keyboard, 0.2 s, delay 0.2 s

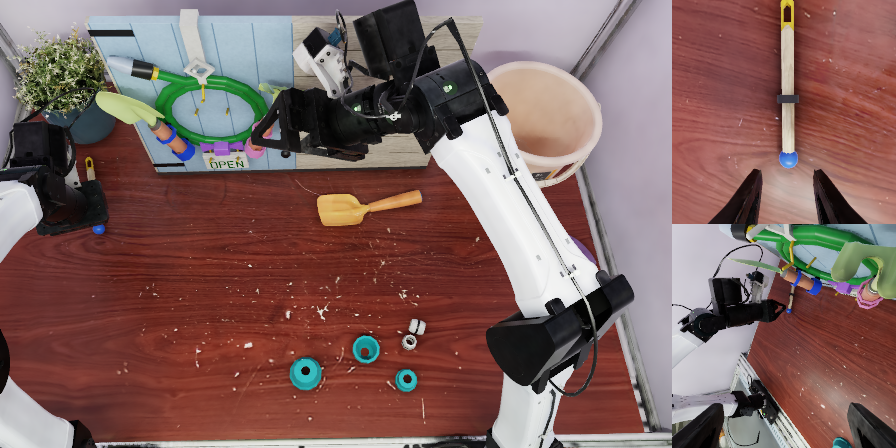R -34 538 381, -78 62 11, 61 70 38, 87. L -381 795 398, -11 94 33, 95 0 31, 39. Camera 861, 5 90 44, 100 -5 0

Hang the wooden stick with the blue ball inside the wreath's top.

L> a1 f8 w4 x1
